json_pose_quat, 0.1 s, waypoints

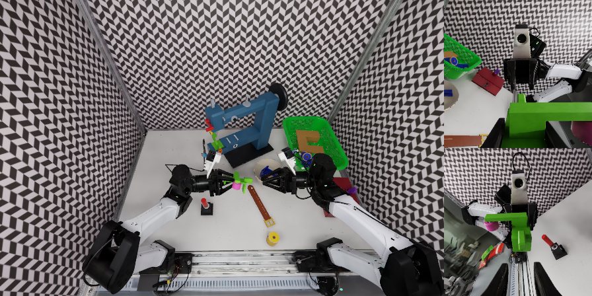R 208 -73 290, 0 100 -5, 78 -3 -62, 31. L 215 33 287, 4 -100 7, -79 1 61, 36. Camera -120 72 884, 63 1 -78, -1 -100 -2
{"right": {"position": [0.208, -0.073, 0.290], "rotation": [0.619, -0.653, -0.315, -0.301], "gripper": 0.031}, "left": {"position": [0.215, 0.033, 0.287], "rotation": [0.651, 0.617, -0.289, 0.336], "gripper": 0.036}}

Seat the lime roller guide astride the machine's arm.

{"right": {"position": [0.211, -0.062, 0.288], "rotation": [0.625, -0.647, -0.318, -0.298], "gripper": 0.030}, "left": {"position": [0.214, 0.033, 0.288], "rotation": [0.651, 0.615, -0.290, 0.339], "gripper": 0.000}}
